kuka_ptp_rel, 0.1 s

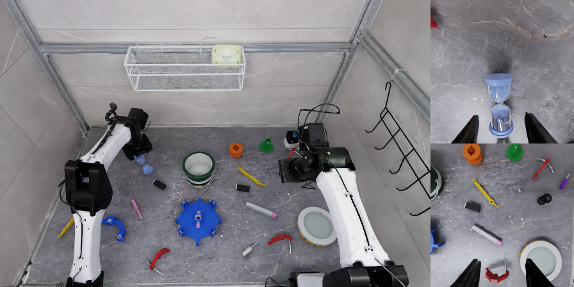R joints 1 76 81 -67 -2 -4, 306 -294 242, 45 4 -89, 9 -100 0, 50. L joints -9 134 123 -64 -10 -41, 516 251 82, 26 12 -96, 54 -84 4, 51. Camera -120 -51 885, 65 -1 -76, -2 -100 0

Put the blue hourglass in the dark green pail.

R: GRIP(49.8)
L: PTP_REL {A1 -0.01, A2 0.74, A3 1.00, A4 -0.40, A5 0.02, A6 -0.34}
L: GRIP(49.6)
